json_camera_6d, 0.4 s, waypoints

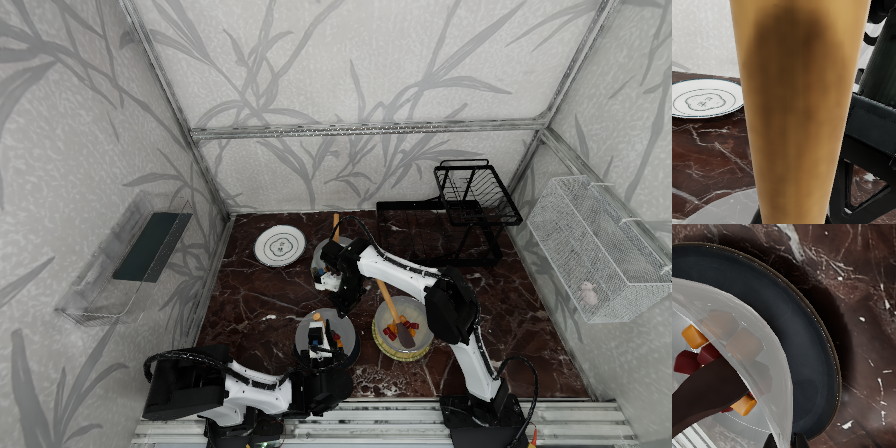R 18 262 855, -19 83 53, 60 -33 73, 6. L -33 268 778, -1 -71 70, 99 -11 -10, 17. Camera 904, -4 -66 -75
{"right": {"position": [0.018, 0.262, 0.855], "rotation": [-0.779, -0.455, 0.431, 0.598, -0.334, 0.729], "gripper": 0.006}, "left": {"position": [-0.033, 0.268, 0.778], "rotation": [-0.149, -0.695, -0.704, 0.989, -0.115, -0.097], "gripper": 0.017}}

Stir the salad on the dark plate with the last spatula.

{"right": {"position": [0.018, 0.263, 0.855], "rotation": [-0.778, -0.456, 0.432, 0.598, -0.327, 0.732], "gripper": 0.002}, "left": {"position": [-0.014, 0.306, 0.742], "rotation": [0.099, -0.683, -0.723, 0.966, 0.239, -0.094], "gripper": 0.000}}
